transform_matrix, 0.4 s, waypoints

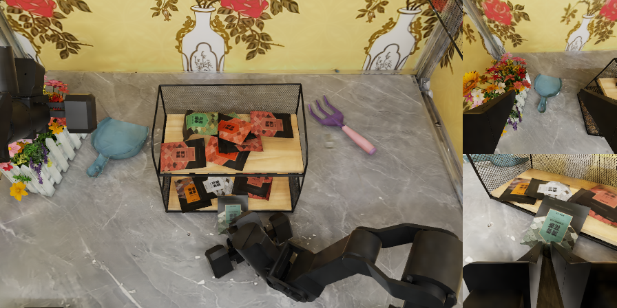R 247 -16 15, 71 40 -58, 50 -87 0, 11. L 354 310 299, 77 2 -64, 0 -100 -2, 86. Camera -108 -2 812, 58 0 -82, 0 -100 1
right matrix: 0.506 0.496 0.705 0.247 0.287 -0.868 0.404 -0.016 0.813 -0.002 -0.582 0.015; gripper: 0.011
left matrix: 0.636 0.004 0.771 0.354 -0.016 -1.000 0.019 0.310 0.771 -0.024 -0.636 0.299; gripper: 0.086

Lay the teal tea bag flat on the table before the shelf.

right matrix: 0.556 0.565 0.610 0.200 0.385 -0.825 0.414 0.007 0.737 0.005 -0.676 0.013; gripper: 0.012
